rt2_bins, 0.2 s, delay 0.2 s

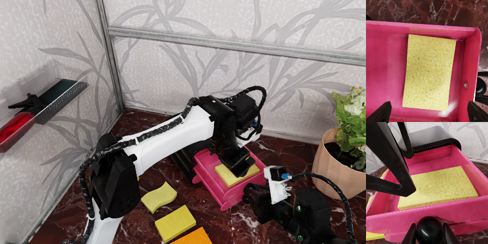R 321 -59 149, 65 69 -31, 67 -72 -20, 30. L 364 10 201, 27 -24 -93, -65 -76 0, 87. Camera -110 29 760, 72 20 -66, 27 -96 0

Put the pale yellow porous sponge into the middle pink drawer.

0 128 128 128 128 128 128 255 128 128 128 128 128 129 16
